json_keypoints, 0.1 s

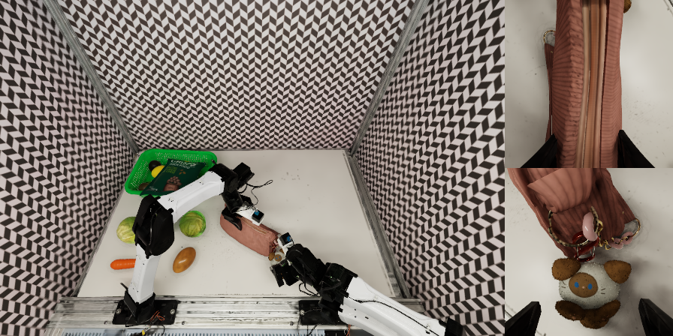R 140 -160 67, 46 40 -79, 49 -86 -15, 92. L 281 -17 104, -22 -29 -93, -82 58 1, 50. Camera -110 -61 890, 64 1 -77, 0 -100 -1
{"right": {"points": [84.4, -207.4, 161.8, 111.8, -111.4, 74.7, 167.2, -207.7, 58.4]}, "left": {"points": [307.1, 17.6, 215.5, 251.8, 2.9, 104.3, 309.2, -37.7, 103.3]}}

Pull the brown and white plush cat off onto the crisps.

{"right": {"points": [87.5, -199.6, 144.1, 126.0, -102.0, 62.9, 177.6, -201.5, 46.7]}, "left": {"points": [307.1, 17.6, 215.4, 254.6, 1.0, 104.1, 306.6, -35.7, 103.3]}}
